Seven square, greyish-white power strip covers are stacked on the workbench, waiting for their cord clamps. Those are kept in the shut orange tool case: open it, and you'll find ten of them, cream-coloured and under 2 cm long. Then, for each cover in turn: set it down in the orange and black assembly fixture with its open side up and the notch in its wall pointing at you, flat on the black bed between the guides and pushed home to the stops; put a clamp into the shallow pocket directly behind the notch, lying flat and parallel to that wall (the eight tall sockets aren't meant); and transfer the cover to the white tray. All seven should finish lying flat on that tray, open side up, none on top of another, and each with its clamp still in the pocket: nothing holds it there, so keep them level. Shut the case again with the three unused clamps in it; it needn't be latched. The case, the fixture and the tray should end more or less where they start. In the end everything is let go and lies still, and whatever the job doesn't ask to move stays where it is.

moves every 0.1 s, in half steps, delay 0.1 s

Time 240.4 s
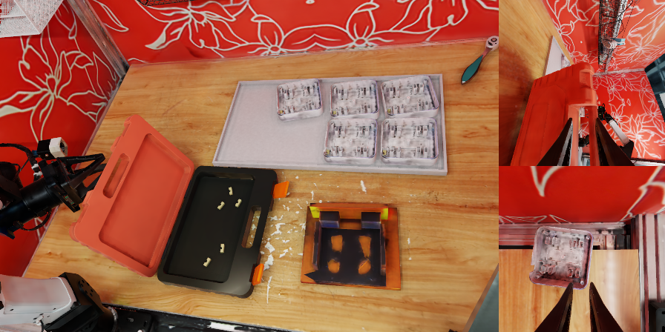C552 R586655303545588488477499403024 L398627359583513554518402495031

R524506469497512495500
R513504483495506497500
R504504491
R503504493
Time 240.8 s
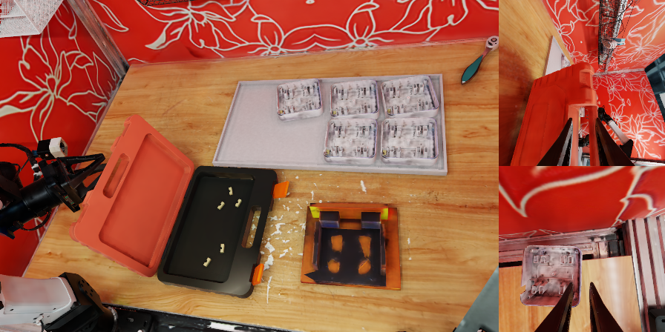C552 R590655299545588486470500405024 L398627359583513554518402495031

R505500493
R505500493
R503500493
R503500495
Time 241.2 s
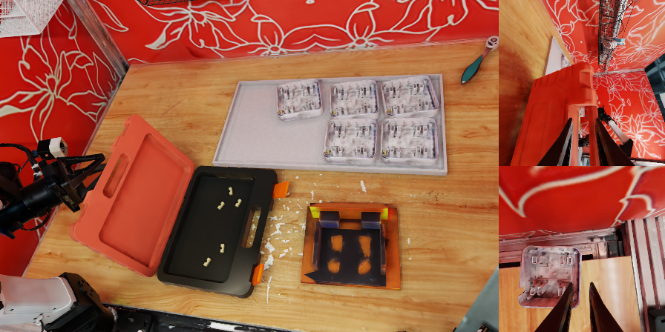C552 R590655299545588485470499405024 L398627359583513554518402495031

R501502496
hold
hold
hold
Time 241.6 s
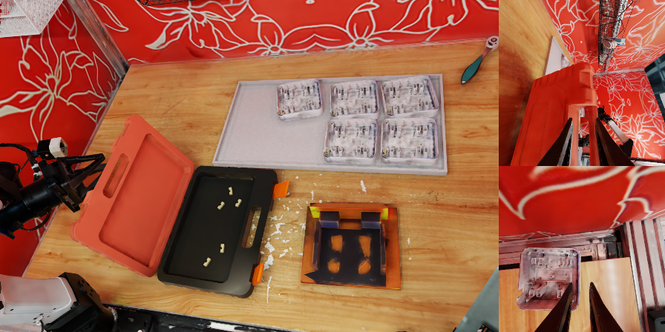C552 R590655298546587484469498405024 L398627359583513554518402495031

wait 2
R513510506502500498500
R527518513503502495500
R525528511
R518530511
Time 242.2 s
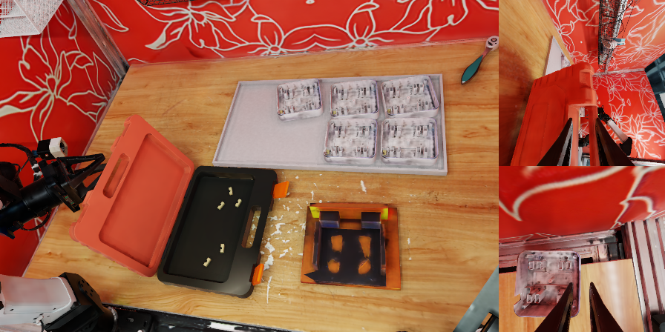C552 R592658298546587483468498405024 L398627359583513554518402495031

R507530503502498498500
R502530500500498500500
R500518502
R503508504
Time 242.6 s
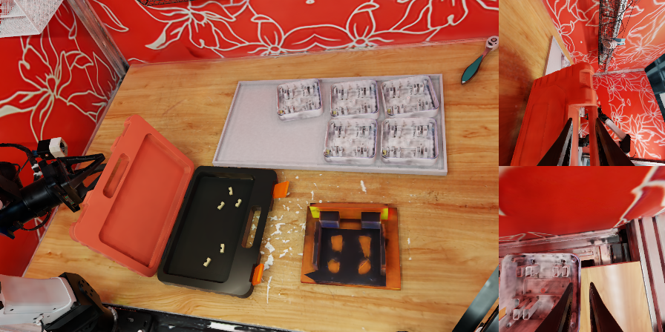C552 R593663298546587482468498405024 L398627359583513554518402495031

R504498507
R503498505
hold
hold
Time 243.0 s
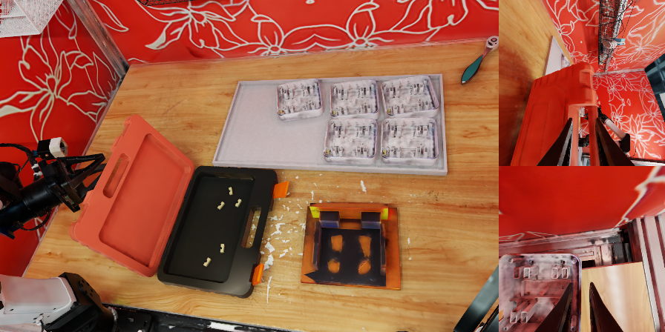C552 R593664298546587482468498405024 L398627359583513554518402495031

R500500502502500500486
R500500502502500500486
R500500502502500500482
R498500502500500500490
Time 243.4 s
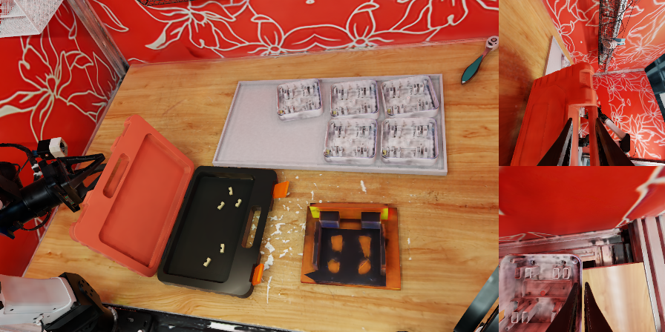C552 R593664298547587483468499405006 L398627359583513554518402495031

R496502501498498502500
R494504499499496504500
R496490501497484507500
R496474503496470509499
R501448516497436507499
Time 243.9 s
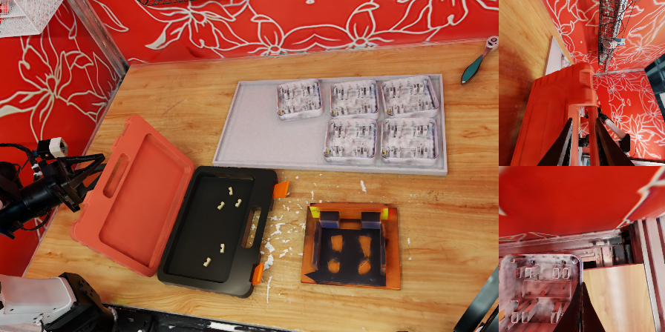C552 R593663298547587484470498405002 L398627359583513554518402495031

R504424530501408504499
R484430552506380499499
R457448570507360496499
R418476581504348499499
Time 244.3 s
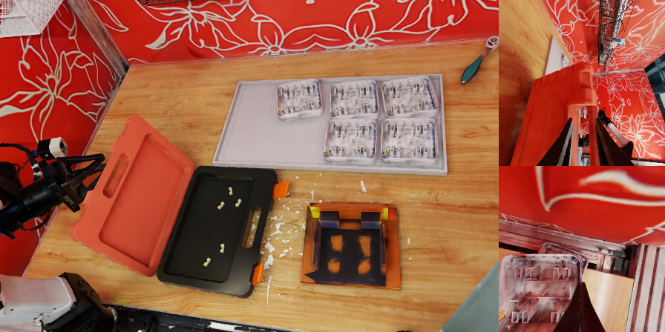C552 R593655300549587503510498401002 L398627359583513554518402495031

R395494586502344502499
R382496595506342501499
R369494599508342500499
R354492588511342502499
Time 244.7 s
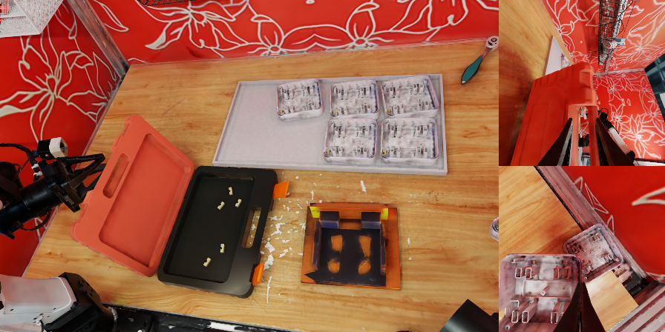C552 R580654310534588533573497432002 L398627359583513554518402495031

R345490571511342502499
R334488547511346504499
R327486532511348506499
R318482520512350508499
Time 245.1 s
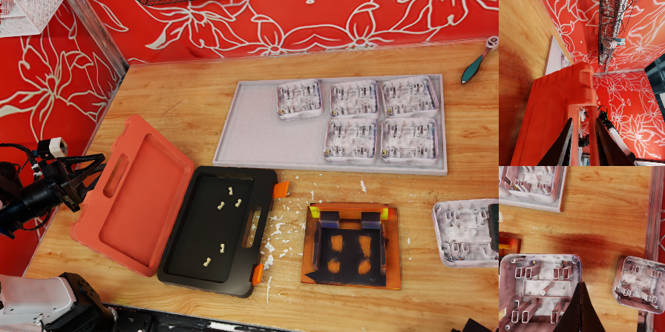C552 R559655320501588547600498501002 L398627359583513554518402495031

R315478512512354510499
R311474505513358512499
R308474497511362514499
R327478491509380515499
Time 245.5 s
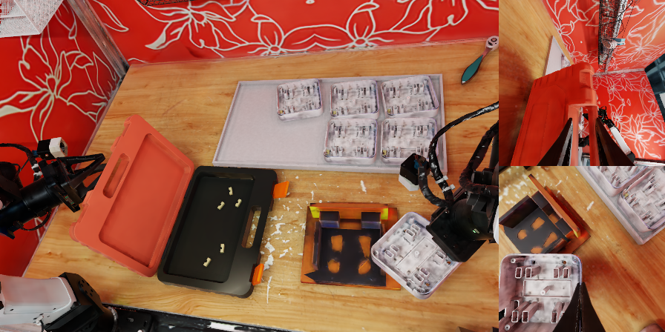C552 R532655322467588534571499571002 L398627359583513554518402495031

R345478492507396513499
R385482496507430513499
R413484501504454511499
R431492501504480511499
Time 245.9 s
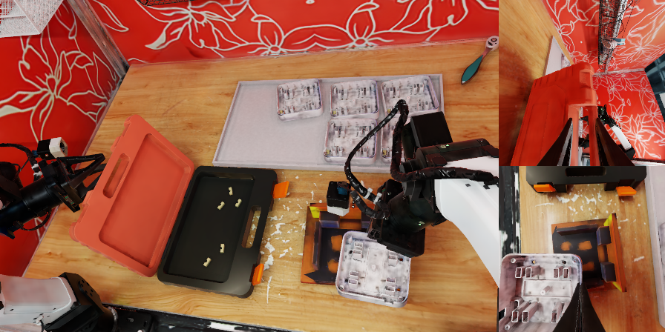C552 R510655321453588513525499597002 L398627359583513554518402495031

R434496507504492511499
R437502500500496512499
R445514489494498511499
R463512489494500509499
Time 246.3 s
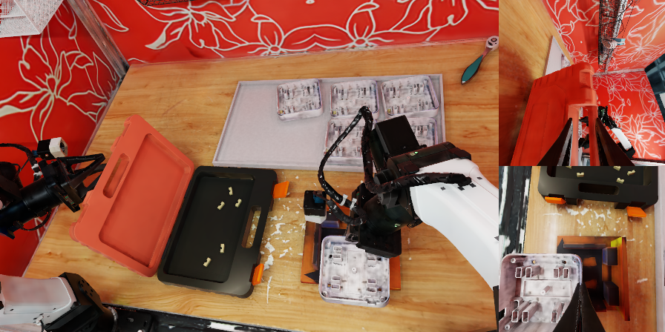C552 R501656321451586511517497599002 L398627359583513554518402495031

R476504493495502507499
R485494499497502507499
R487492498497502507499
R487492496495500507499
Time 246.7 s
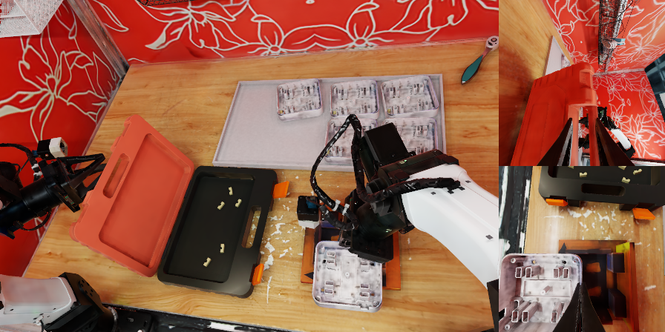C552 R499658320451586510517498599002 L398627359583513554518402495031

R487492496495500507499
R487492496497500507499
R489492496497500507499
R489492498499498506499
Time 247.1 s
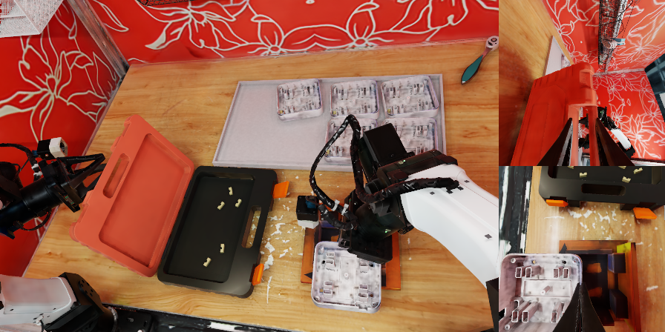C552 R499658320450586510518499598002 L398627359583513554518402495031

R494494499
R496494499
R498496500
hold
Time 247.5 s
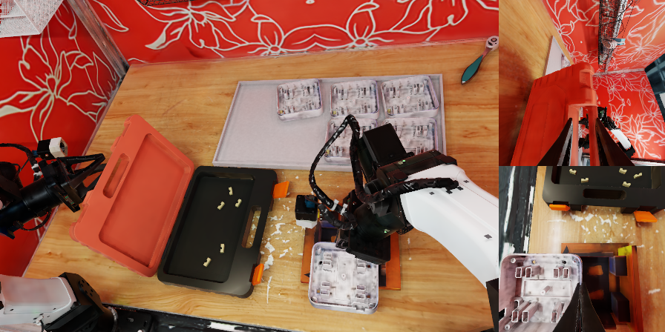C552 R498658319448585509517500599002 L398627359583513554518402495031

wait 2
R500504502502498502499
R501508504504496501499
R506512501
R512516498502498498499
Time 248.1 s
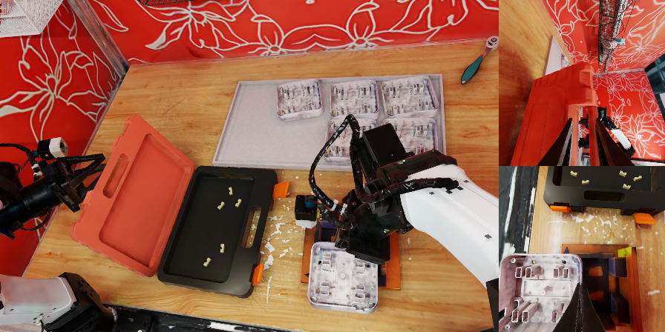C552 R497657320447585509516499599002 L398627359583513554518402495031

R517522493499500494499
R521524492496502491499
R521524492496504491499
R519522492496504491499
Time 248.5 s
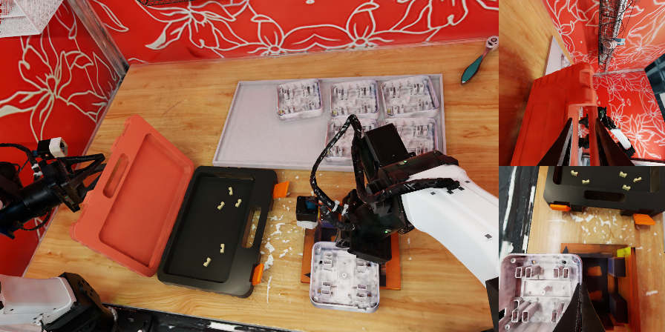C552 R498658320447585509515498599002 L398627359583513554518402495031

R519524494496504491499
R517524495496504491499
R517528495498504488499
R516530497497504486499
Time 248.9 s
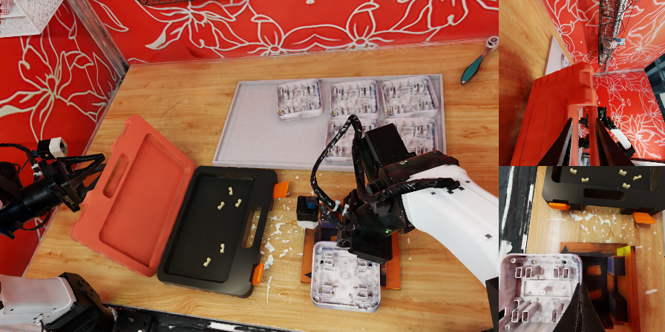C552 R498658320448585510515498599002 L398627359583513554518402495031

R512532498498502488499
R510534498498502492499
R506532501
R503532504497500496499
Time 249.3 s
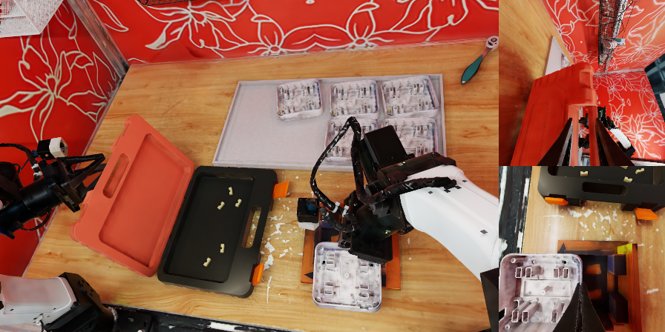C552 R499660320450586510516498599002 L398627359583513554518402495031

R503528516
R505526526
R508518539
R511510555504498497499
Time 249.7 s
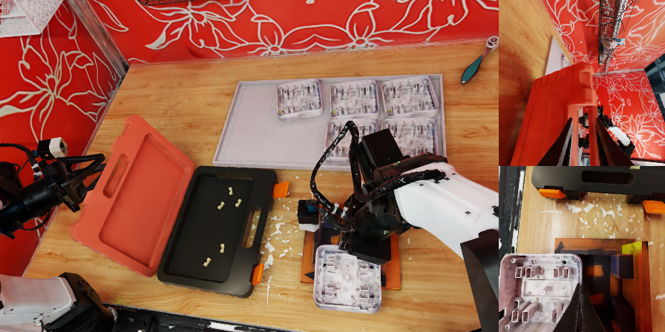C552 R499664321451587507515501599002 L398627359583513554518402495031

R511506565505500497499
R513506567508500498499
R512506553508500498499
R511506543508500498499
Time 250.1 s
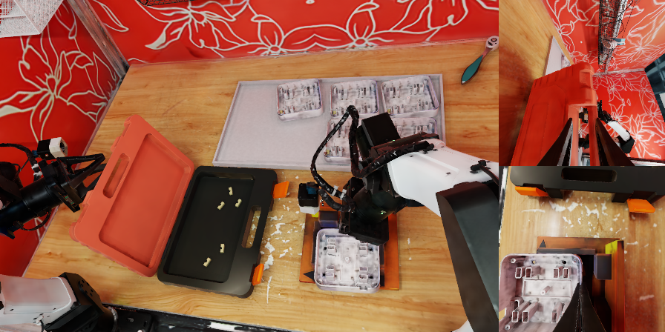C552 R500665330452587508516500599002 L398627359583513554518402495031

R507510523
R506510509500500500499
R505512503
R504514499496500499499
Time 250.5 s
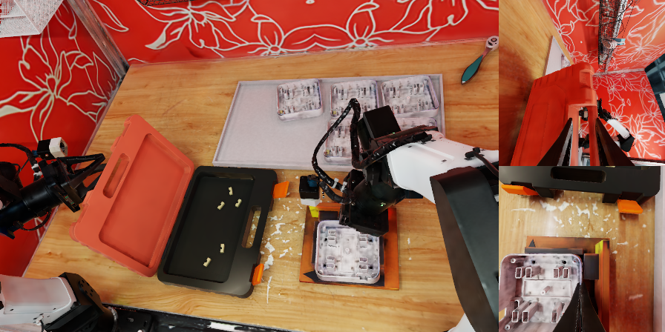C552 R501665333452587509515498599002 L398627359583513554518402495031

R504512499
R504512499
R504508499
R504506499
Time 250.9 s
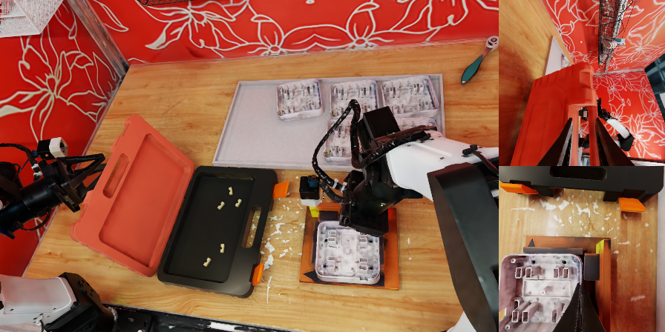C552 R501666333452587508515499599002 L398627359583513554518402495031

R504506501
R504506501
R504506499
R504506499
R504504499
R504504499
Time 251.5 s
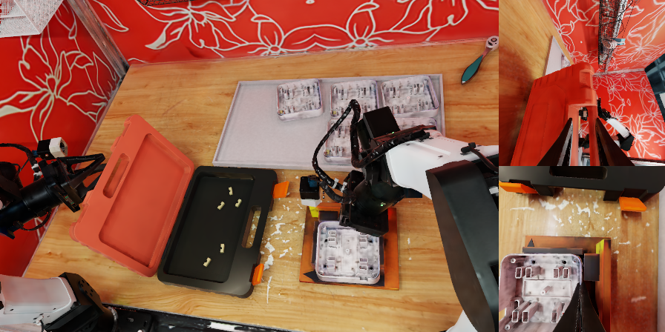C552 R501666333452587507515500599002 L398627359583513554518402495031

R504502499
R504502499
R504502499
R504502499
R504502499
R504502499
R504502499
hold
R502502498
R502502498
R502502498
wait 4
R503502505502502500499
R505502513504504499499
R504502511
R504504509
R503506505500504500499
R503508504
R502508502
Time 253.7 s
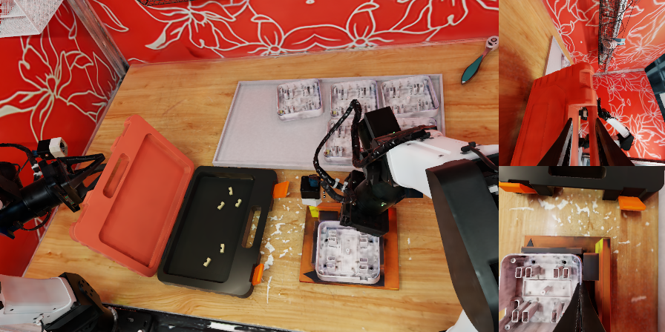C552 R501666334452587508516500599002 L398627359583513554518402495031

R502508502
R502506502
R502506502
R502506502
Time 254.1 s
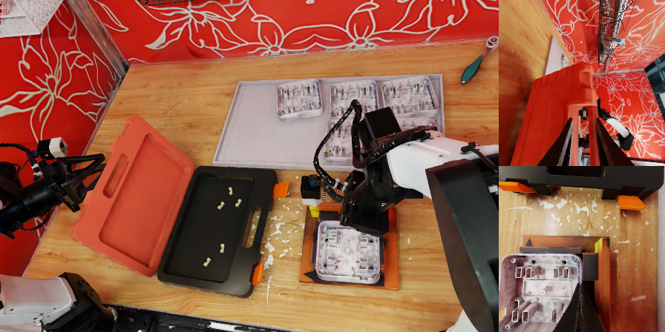C552 R501666334452587508516500599002 L398627359583513554518402495031

R500506502
R500504500
hold
hold
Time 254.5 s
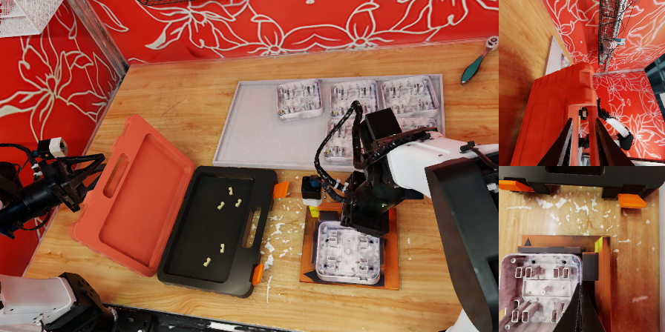C552 R501667334452587508517500599002 L398627359583513554518402495031

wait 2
R500502502
R499504504
R500506502500500500514
R500506498500500500513
R498502492498500500518
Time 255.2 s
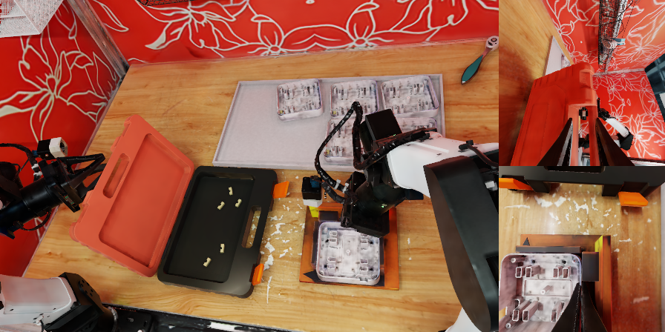C552 R501668334452587508517501599009 L398627359583513554518402495031

R496498489498500502509
R496492491500500500505
R499486494
R500474490500498498500
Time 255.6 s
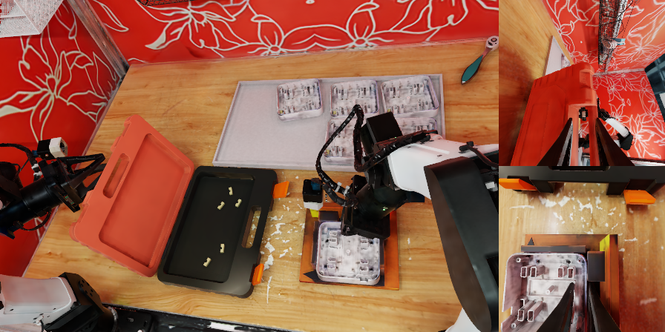C552 R501668332451587506517503599021 L398627359583513554518402495031

R502462487
R487440488498490498500
R475418489500480498500
R423418491503456495500
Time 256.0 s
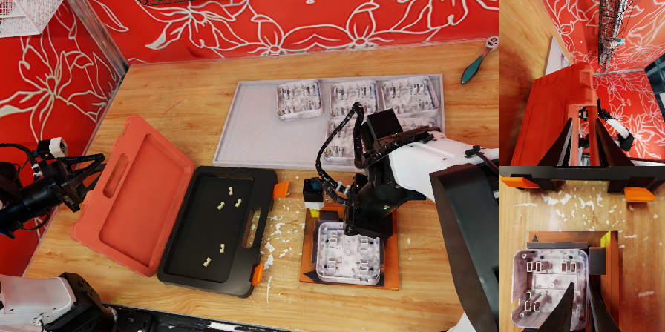C552 R502665332454589505516503599021 L398627359583513554518402495031

R378430479505436495500
R342460462500420492500
R336488455496416489500
R338502455493416487500
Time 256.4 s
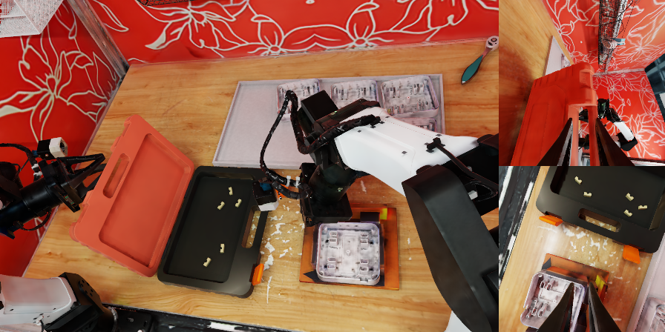C552 R482656332457590495483497598021 L398627359583513554518402495031

R337500457495416487500
R349500461498420490500
R364506462500424490500
R388520461498432490500
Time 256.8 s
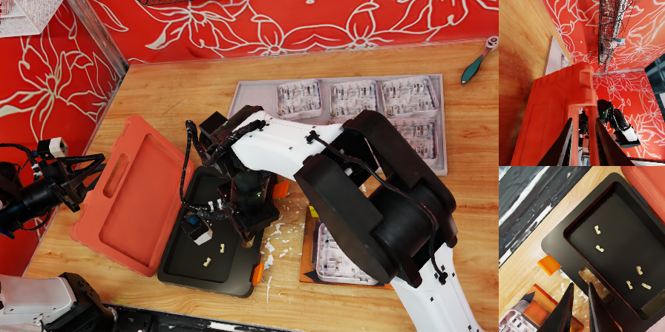C552 R453658329469593480442498582021 L398627359583513554518402495031

R401532465498438490500
R426532466496454493500
R441526469497464496500
R472508473495478497500
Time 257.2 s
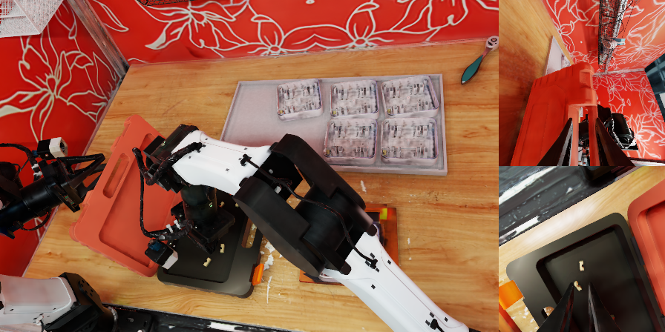C552 R435665327478595476421498562021 L398627359583513554518402495031

R487494478494488499500
R500488478494492499500
R500488478494494499500
R498488480494496499500
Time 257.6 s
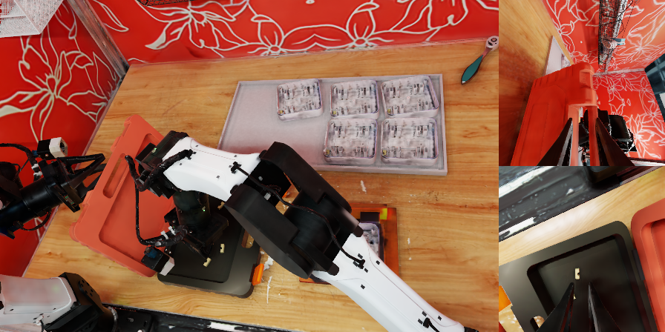C552 R432667326480595475418498557021 L398627359583513554518402495031

R498488480494496499500
R497488482494496499500
R495492485494496501500
R495496487
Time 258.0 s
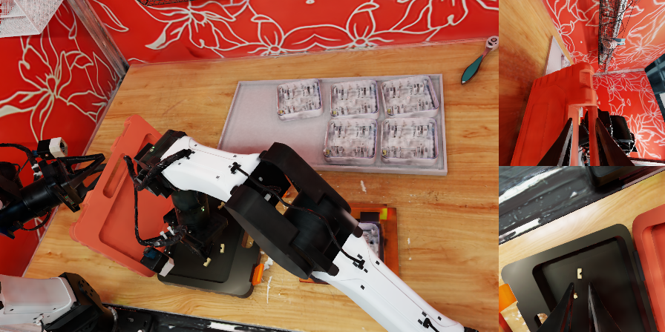C552 R433665325481595474417499556021 L398627359583513554518402495031

R498502490
R499504494
R498504498
R498504500
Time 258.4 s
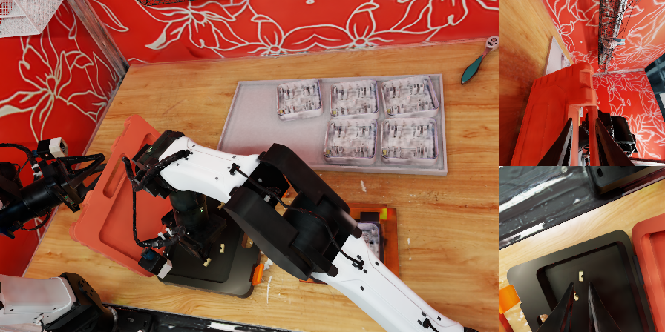C552 R432665324481594472417500555021 L398627359583513554518402495031

hold
hold
hold
hold
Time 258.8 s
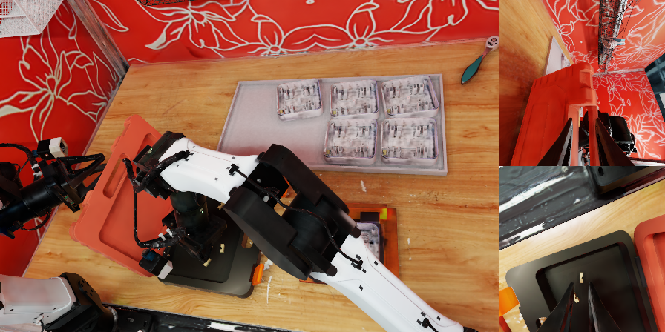C552 R432665324482594471417501555021 L398627359583513554518402495031

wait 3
R500512502502498502500
R503526504505496503500
R505534503
R507534503
R499522506505500503500
R497518507
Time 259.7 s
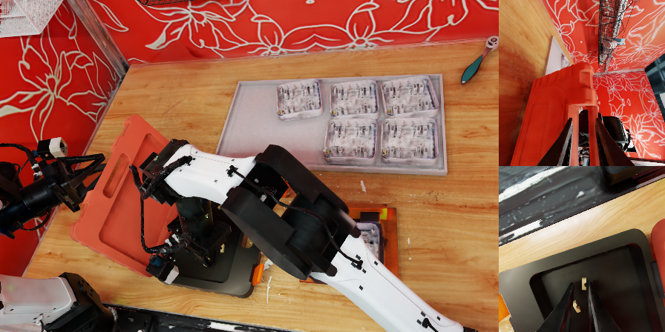C552 R433670323482594471416501554021 L398627359583513554518402495031

R501514506502500502500
R506516501
R506512501
R506512501
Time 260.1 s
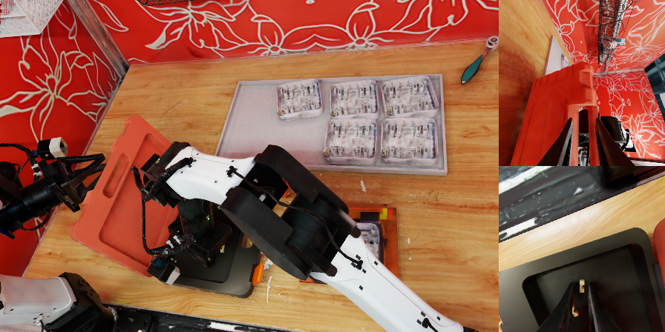C552 R433672323481594471416500554021 L398627359583513554518402495031

R505506503
R505506503
R505506503
R505506503
R505504503
